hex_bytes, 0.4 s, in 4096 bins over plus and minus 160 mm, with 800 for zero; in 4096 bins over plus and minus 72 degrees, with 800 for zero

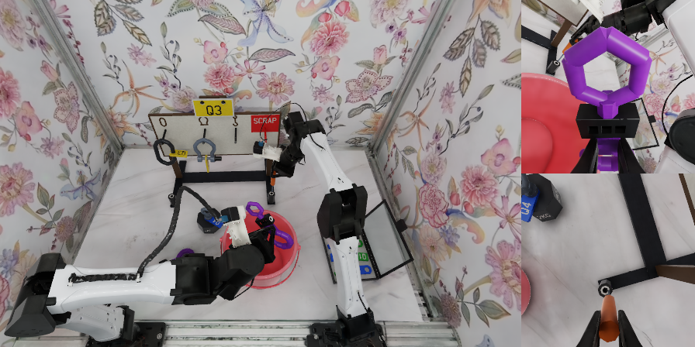R 52 710 596, -44 89 12, 24 -1 97, 16. L 23 606 320, 49 32 81, 69 -71 -14, 20. Camera 880, 1 77 64, 100 -1 0

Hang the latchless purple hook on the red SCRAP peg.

7FB7FE800802803804FFF800800800800800800FFF
